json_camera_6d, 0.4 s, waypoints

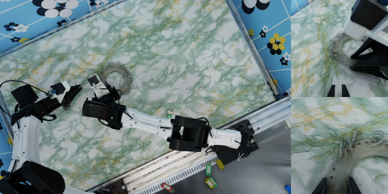R -186 -47 804, -32 -62 71, 88 -47 -1, 27. L -277 -36 748, 74 -52 43, 60 80 -6, 8. Camera 815, 0 -4 -100
{"right": {"position": [-0.186, -0.047, 0.804], "rotation": [-0.338, -0.628, -0.701, 0.884, -0.467, -0.009], "gripper": 0.027}, "left": {"position": [-0.277, -0.036, 0.748], "rotation": [0.313, -0.308, -0.898, 0.601, 0.796, -0.064], "gripper": 0.008}}

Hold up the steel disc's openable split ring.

{"right": {"position": [-0.167, -0.046, 0.778], "rotation": [-0.450, -0.516, -0.729, 0.706, -0.706, 0.064], "gripper": 0.000}, "left": {"position": [-0.272, -0.035, 0.748], "rotation": [0.317, -0.310, -0.896, 0.601, 0.797, -0.064], "gripper": 0.008}}
